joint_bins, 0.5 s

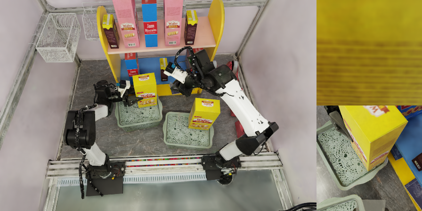R joints 31 87 103 -69 -20 -26, 283 -67 332, 32 60 -73, 90 -45 2, 22. L joints -7 99 45 43 76 10, 345 100 196, 11 -99 -4, -99 -11 2, 57. Camera -155 24 992, 47 -2 -88, -7 -100 -2

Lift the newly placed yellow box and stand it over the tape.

128 128 128 128 128 128 47 134 96 149 75 132 130 136
